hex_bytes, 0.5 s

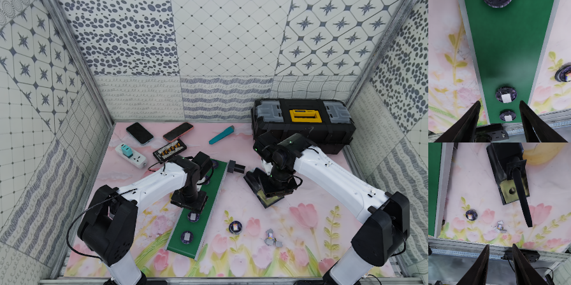R 192 712 366, 0 100 1, 98 0 18, 34. L -81 802 363, -1 100 -1, 94 0 -34, 60. Camera 887, 0 77 64, 100 0 0

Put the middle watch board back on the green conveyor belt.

57B7EF9C17F67DD8A59C0843A3480380080180351E
